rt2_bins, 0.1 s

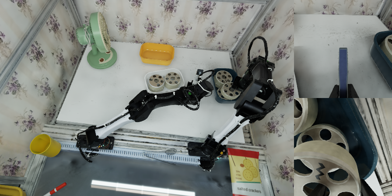R 321 -481 103, 6 -6 -100, -48 -88 2, 42. L 381 -257 98, 87 -25 -42, -23 -97 10, 10. Camera -196 8 894, 49 3 -87, 7 -100 0

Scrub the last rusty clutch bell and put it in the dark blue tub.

0 128 128 128 128 129 128 255 128 128 128 128 128 128 255
